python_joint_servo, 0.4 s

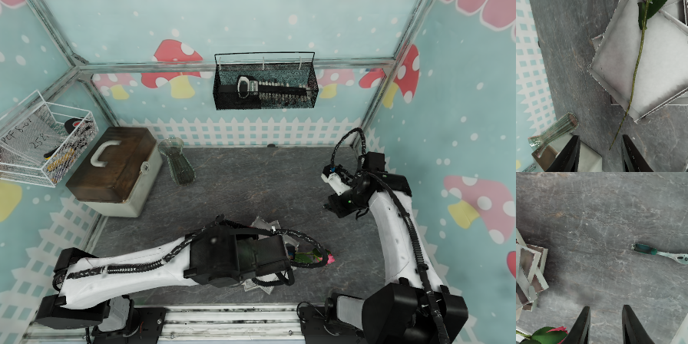R joints -11 78 73 -67 -15 -37, 290 -321 193, 34 18 -92, 46 -89 -1, 29. L joints -81 106 112 -83 -34 17, 154 -50 253, 58 -9 -81, -81 4 -59, 36. Camera -53 -79 796, 62 0 -78, 0 -100 0
right.servo_j([-0.188, 1.357, 1.266, -1.166, -0.254, -0.648])
right.gripper.move(0.029)
left.servo_j([-1.417, 1.845, 1.951, -1.451, -0.601, 0.305])
left.gripper.move(0.036)

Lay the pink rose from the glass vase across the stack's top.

right.gripper.move(0.030)
left.servo_j([-1.417, 1.863, 1.942, -1.433, -0.616, 0.292])
